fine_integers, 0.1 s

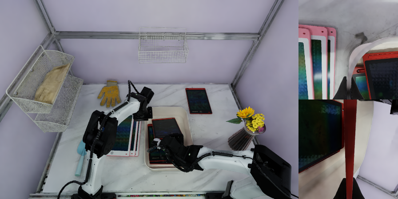R 276 -69 119, 85 0 -53, 53 7 85, 5. L 411 76 69, 23 -13 -97, 1 -99 13, 4. Camera -126 65 895, 63 -1 -77, -1 -100 1
27635,-6928,11913,15372,16584,8575,483,41059,7640,6881,29887,398,3421,421

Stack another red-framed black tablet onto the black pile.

28277,-6952,13539,15424,15834,9191,0,41052,7643,6885,29887,398,3419,0
